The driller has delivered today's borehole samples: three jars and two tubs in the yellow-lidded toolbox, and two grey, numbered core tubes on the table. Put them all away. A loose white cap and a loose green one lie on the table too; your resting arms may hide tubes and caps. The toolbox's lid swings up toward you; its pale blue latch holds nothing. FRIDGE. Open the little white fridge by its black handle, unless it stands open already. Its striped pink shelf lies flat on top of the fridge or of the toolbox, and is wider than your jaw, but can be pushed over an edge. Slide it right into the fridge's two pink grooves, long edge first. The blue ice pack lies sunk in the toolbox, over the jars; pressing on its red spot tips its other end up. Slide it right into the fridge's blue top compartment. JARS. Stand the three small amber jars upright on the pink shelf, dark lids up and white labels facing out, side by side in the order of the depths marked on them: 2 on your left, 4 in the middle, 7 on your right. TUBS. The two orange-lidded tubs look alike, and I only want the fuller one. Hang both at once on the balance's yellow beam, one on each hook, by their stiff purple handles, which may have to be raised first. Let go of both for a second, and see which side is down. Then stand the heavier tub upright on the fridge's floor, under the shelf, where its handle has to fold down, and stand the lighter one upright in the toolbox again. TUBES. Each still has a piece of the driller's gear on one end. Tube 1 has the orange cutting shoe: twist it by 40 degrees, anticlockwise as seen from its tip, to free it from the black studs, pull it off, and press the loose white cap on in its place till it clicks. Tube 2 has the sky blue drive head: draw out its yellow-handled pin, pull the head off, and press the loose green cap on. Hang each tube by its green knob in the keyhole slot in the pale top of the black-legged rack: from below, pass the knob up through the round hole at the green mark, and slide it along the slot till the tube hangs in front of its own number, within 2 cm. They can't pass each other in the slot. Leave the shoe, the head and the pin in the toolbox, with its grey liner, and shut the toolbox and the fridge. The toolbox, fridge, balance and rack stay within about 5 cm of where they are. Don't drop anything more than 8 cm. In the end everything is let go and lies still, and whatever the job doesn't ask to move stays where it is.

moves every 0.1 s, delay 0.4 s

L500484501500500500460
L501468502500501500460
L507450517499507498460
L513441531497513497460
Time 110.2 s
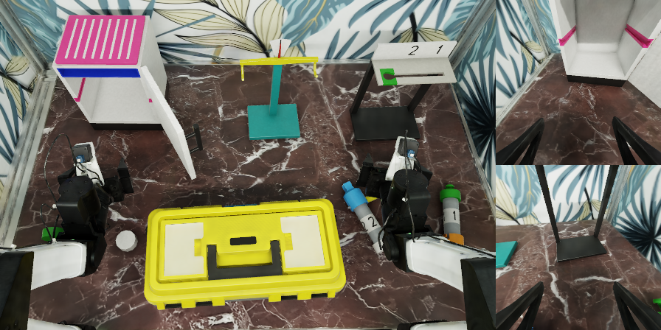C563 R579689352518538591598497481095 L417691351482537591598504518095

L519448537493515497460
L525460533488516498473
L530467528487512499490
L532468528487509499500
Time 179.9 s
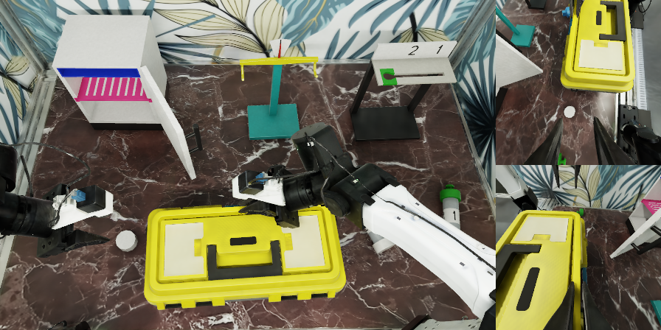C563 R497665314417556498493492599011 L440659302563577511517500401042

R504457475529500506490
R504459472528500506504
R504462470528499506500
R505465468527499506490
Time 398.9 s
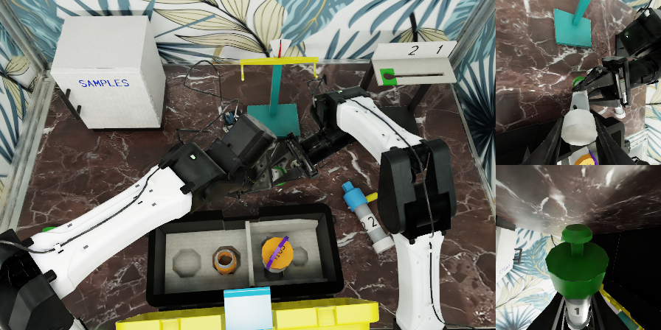C563 R510685338416538461548517414031 L506670333534585541592462502043

L497499497
L497499497
L498499498
R502501502
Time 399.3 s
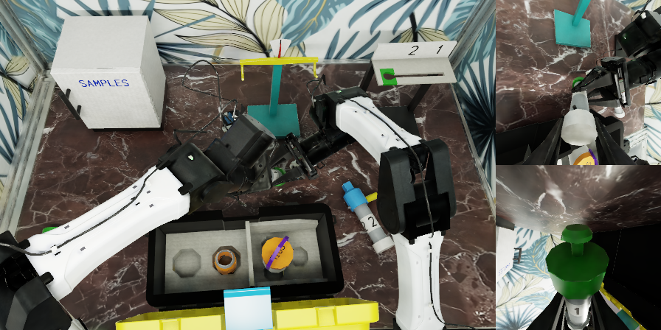C563 R509684337416537460548517414031 L505669333535584541592461502043

R502501503
R502501502
R502501502
R502501502
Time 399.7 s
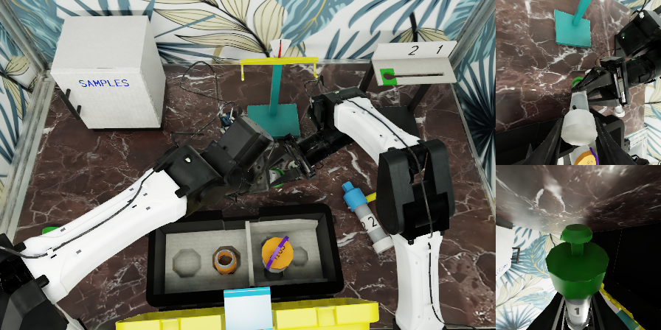C563 R509684337416537460549517414031 L505669333535584542592461502043

R502501502 L500500499499500500528
R502501502 L500500499499500500528
R502502502 L500499499500500500522
R504505501502499497490 L499499500
R504506501502499496490
R504506501502499496490
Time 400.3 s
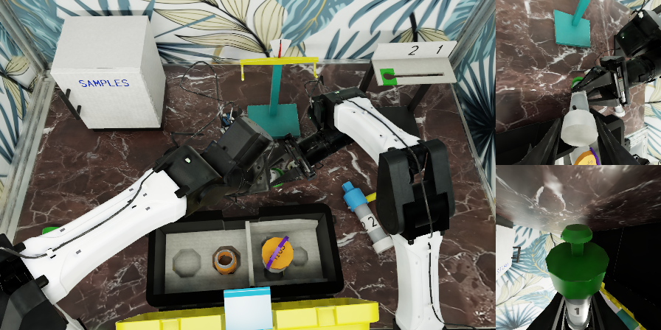C563 R508683337415535460548517414031 L505669332535584541592461501058

R504506501502499496490 L500498501
R503505501502499497490 L500498501
R503504501 L500498501
R502502502 L500498501
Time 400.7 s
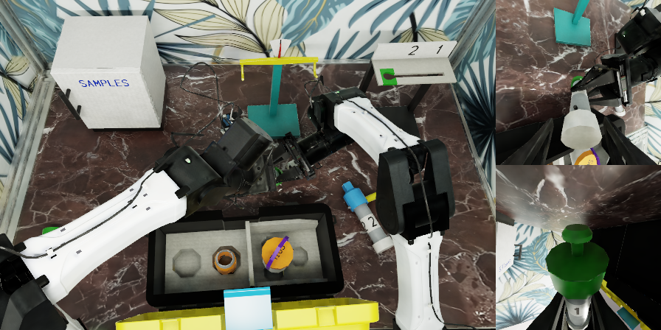C563 R508683337415534460547518414031 L505670332535584541592461501069

R501501502 L495488496502499498500
L491478491504500496500
L488467483506501495500
L488461478507503495500
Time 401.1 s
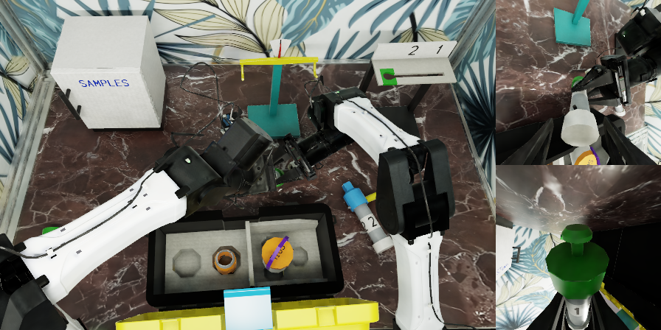C563 R508684337416536460549517414031 L505670332535584541592461501069

R503499506505501501490 L497471473505509501500
R506499511510503501490 L507486467501515509500
R510498518518505502490 L513500465499519515500
R515498523522507502490 L515501466499521518500
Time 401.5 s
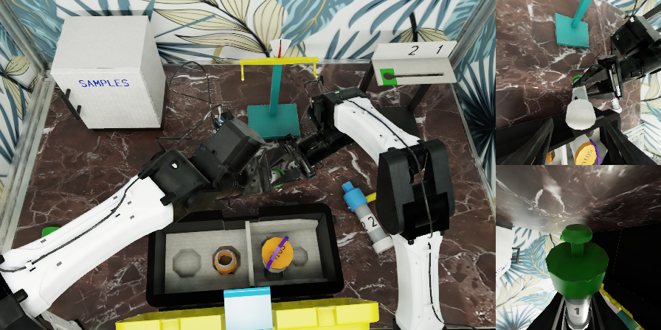C563 R509684337416537460549517414031 L502664330538581544591458500069

R517498528526508502490 L513504468499521519500
R517500531527508502490 L511506468498521520500
R517502531528507501490 L510507467498521521500
R517502532529507501490 L509507467499521521500
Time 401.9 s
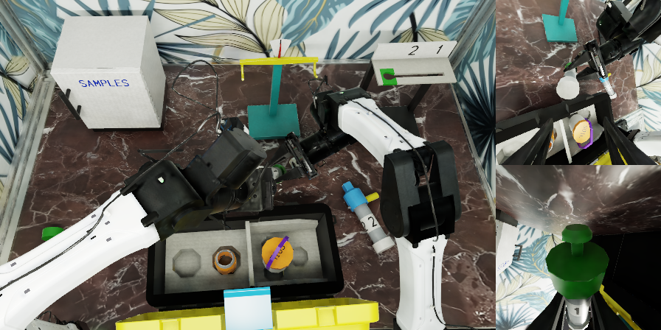C563 R510684339415540465547527416031 L505657320541582540591462485069

R518501531529508500490 L509507466499521521500
R519499530530509500490 L508507466499520521500
R521496529531510499490 L504519474499516518500
R523494529532510499490 L500531481499512515500
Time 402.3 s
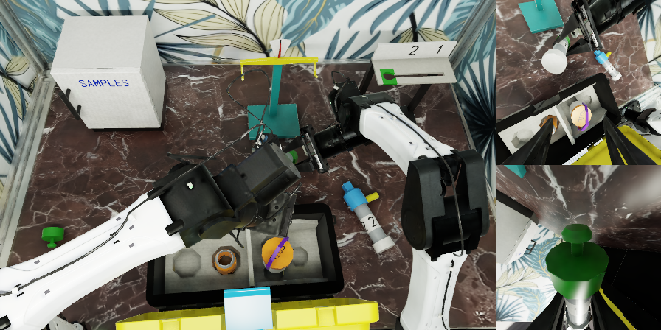C563 R516683346412545483540547421031 L511656309535588531590476465069

R524493529532511497490 L495529490499506511500
R525492528532511496490 L496521497500503507500
R526491526532512495490 L500511500500501504500
R527489526533512495490 L501507500
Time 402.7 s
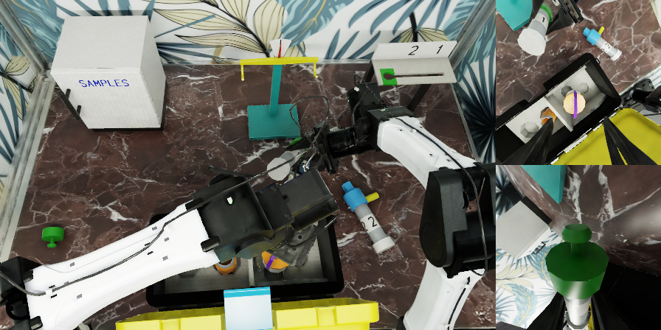C563 R522683351412548501534564432031 L516657299527593524584489447069

R528488526533513494490 L502507500
R528486527534513494490 L502507500
R529485526534513494490 L502506500
R529483526535513494490 L501504500
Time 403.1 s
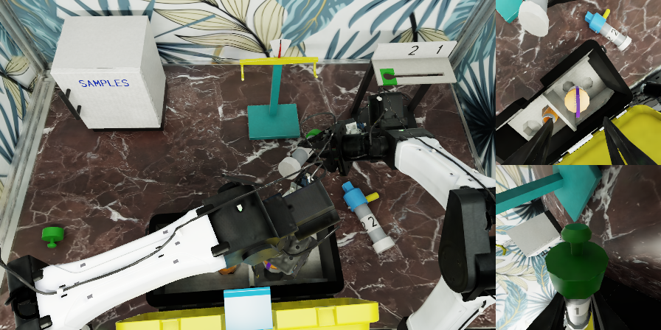C563 R530683354416549522531578445031 L515662298522595522583494444069

R530481526535514493490
R530478526536514493490
R530475526537514492490
R531473525537514492490
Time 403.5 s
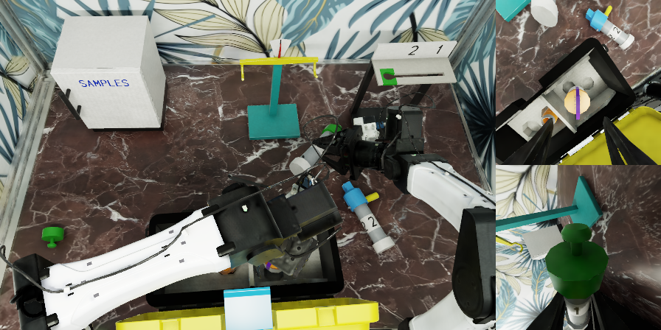C563 R538683356422546542530587461031 L515664298520595522583495444069

R532473524538514490490
R532472522538514488490
R531472520538513485490
R530475518536512483490
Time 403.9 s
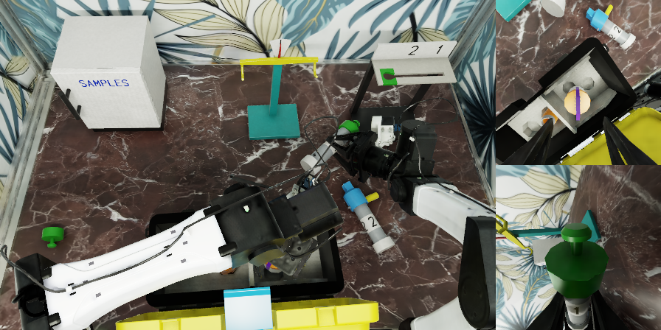C563 R546683359431539561532592478031 L515664298520595522583496444069

R529480515534512480490
R528485512531512477490
R525489509528511475490
R523490508526511473490
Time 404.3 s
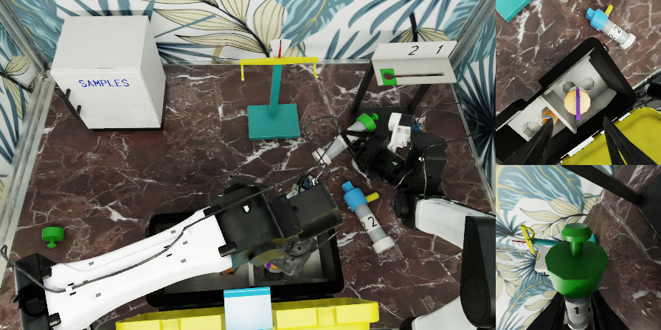C563 R554680363441527576539592497031 L515664298520595522583496444069

R521492506523510471490
R519495504520510470490
R516497502517509469490
R513496501515509469490
